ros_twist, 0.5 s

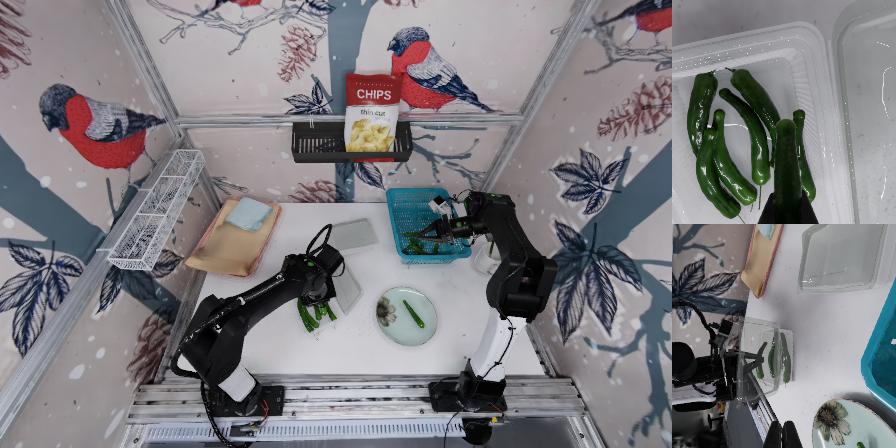R 398 -212 225, 10 89 -45, 22 -46 -86, 0. L 262 104 93, 20 -7 -98, 23 -97 11, 11. Camera -107 60 898, 64 -1 -77, -2 -100 0

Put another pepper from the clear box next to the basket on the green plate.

right_twist: {linear: {x: 0.000, y: 0.000, z: 0.000}, angular: {x: 0.00, y: 0.00, z: 0.00}}
right_gripper: {position: 0.000}
left_twist: {linear: {x: -0.002, y: -0.002, z: 0.000}, angular: {x: 0.00, y: -0.02, z: -0.02}}
left_gripper: {position: 0.010}
